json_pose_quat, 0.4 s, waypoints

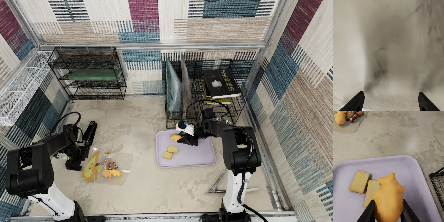R 371 -131 80, 8 83 -55, 100 -10 0, 33. L 275 368 21, 0 3 -100, 99 -13 -1, 70. Camera -123 -68 909, 63 0 -77, -2 -100 -2
{"right": {"position": [0.371, -0.131, 0.080], "rotation": [0.316, -0.653, -0.593, -0.350], "gripper": 0.033}, "left": {"position": [0.275, 0.368, 0.021], "rotation": [0.011, -0.752, -0.659, -0.008], "gripper": 0.070}}

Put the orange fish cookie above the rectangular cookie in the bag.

{"right": {"position": [0.262, -0.007, 0.079], "rotation": [0.318, -0.674, -0.549, -0.378], "gripper": 0.000}, "left": {"rotation": [0.012, -0.751, -0.660, -0.008]}}
